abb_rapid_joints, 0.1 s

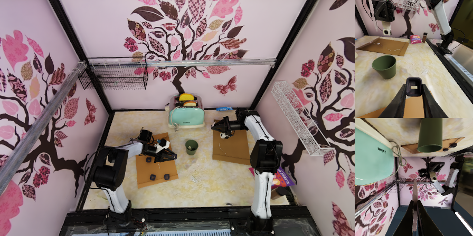R joints 1 136 123 -77 -78 90, 458 -129 208, -2 98 -22, -100 -2 0, 9. L joints -7 104 55 -24 75 65, 299 103 124, -5 -96 -26, -99 2 12, 30. Camera -85 39 907, 65 5 -76, 8 -100 0
T_ROB_R: MoveAbsJ [1.4,136.4,123.3,-77.5,-77.7,89.6], vmax, fine, tool0;
T_ROB_R: g_MoveTo 9.1;
T_ROB_L: MoveAbsJ [-7.1,104.2,54.8,-23.9,75.0,65.2], vmax, fine, tool0;
T_ROB_L: g_MoveTo 29.9;

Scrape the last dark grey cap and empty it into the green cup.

T_ROB_R: g_MoveTo 0.0;
T_ROB_L: MoveAbsJ [-4.5,103.4,48.5,-8.5,69.6,62.0], vmax, fine, tool0;
T_ROB_L: g_MoveTo 19.4;
